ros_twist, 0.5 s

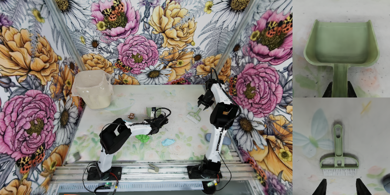R 424 -385 92, -7 7 -100, -71 -70 0, 41. L 341 -10 46, 71 -5 -70, -2 -100 5, 19. Camera -125 56 884, 64 -1 -77, -1 -100 0

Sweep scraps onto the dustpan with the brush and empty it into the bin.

right_twist: {linear: {x: 0.000, y: -0.001, z: 0.001}, angular: {x: 0.01, y: -0.01, z: 0.00}}
right_gripper: {position: 0.042}
left_twist: {linear: {x: 0.000, y: 0.000, z: 0.001}, angular: {x: 0.00, y: -0.01, z: 0.00}}
left_gripper: {position: 0.000}
